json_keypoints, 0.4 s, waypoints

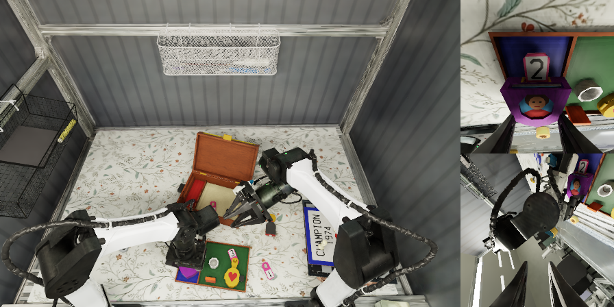R 180 -55 249, -42 85 -33, -37 -49 -79, 33. L 131 76 38, -17 2 -99, -16 -99 1, 61. Camera -122 -49 882, 63 -1 -77, -2 -100 0
{"right": {"points": [230.4, -156.5, 288.0, 189.8, -42.0, 269.6, 170.0, -68.2, 227.6]}, "left": {"points": [151.1, 74.2, 156.5, 124.9, 36.3, 38.5, 137.6, 116.7, 37.9]}}

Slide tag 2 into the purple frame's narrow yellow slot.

{"right": {"points": [230.4, -156.6, 287.8, 189.8, -41.9, 269.7, 169.9, -68.2, 227.5]}, "left": {"points": [153.7, 73.5, 144.7, 130.2, 56.4, 26.5, 136.7, 96.2, 26.3]}}
